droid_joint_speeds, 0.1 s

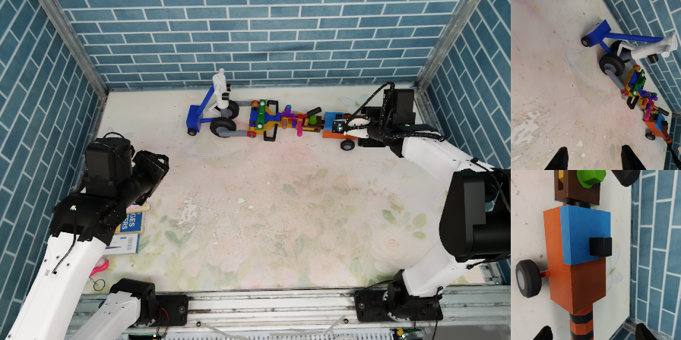R joints 2 97 64 -11 -5 -86, 464 -274 129, 72 11 -69, 70 -5 72, 61. L joints -10 50 52 -41 2 -59, 274 247 234, 75 -17 -64, 43 -60 67, 42. Camera -100 31 833, 51 0 -86, -2 -100 -1

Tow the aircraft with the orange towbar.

[0.27, -0.25, 0.02, -0.30, 0.04, 0.21, 0.33, 0.00, 0.00, 0.00, 0.00, 0.00, 0.00, 0.53]
